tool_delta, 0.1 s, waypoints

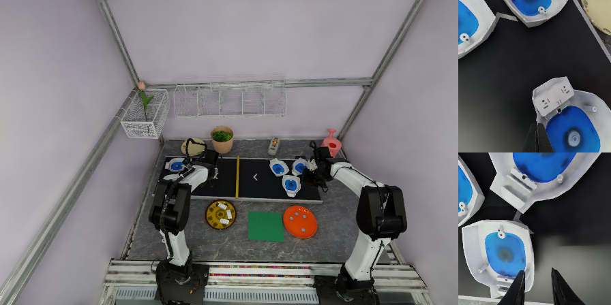R 351 825 494, -20 95 26, 94 26 -23, 26. L -174 814 534, -36 82 45, 56 -20 80, 2. Camera 894, -2 76 65, 100 3 0

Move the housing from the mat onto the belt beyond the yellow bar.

R510493496503505498499 L551524516500509487498
